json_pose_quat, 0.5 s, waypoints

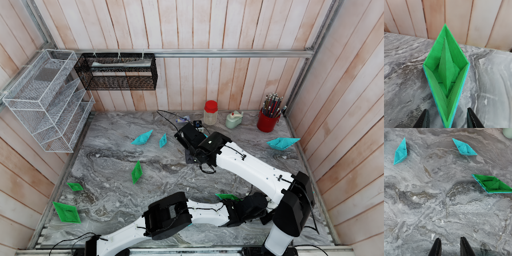R 320 -50 211, 56 5 -83, 8 -100 0, 22. L 176 -368 44, 26 -89 -38, -96 -28 0, 35. Camera -141 -28 901, 65 0 -76, -1 -100 -1
{"right": {"position": [0.320, -0.050, 0.211], "rotation": [0.011, -0.955, -0.041, -0.294], "gripper": 0.022}, "left": {"position": [0.176, -0.368, 0.044], "rotation": [0.335, 0.665, -0.495, 0.448], "gripper": 0.035}}

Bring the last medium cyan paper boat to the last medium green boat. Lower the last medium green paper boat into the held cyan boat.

{"right": {"position": [0.320, -0.016, 0.251], "rotation": [0.074, -0.946, -0.097, -0.300], "gripper": 0.023}, "left": {"position": [0.180, -0.355, 0.116], "rotation": [0.360, 0.647, -0.499, 0.451], "gripper": 0.036}}
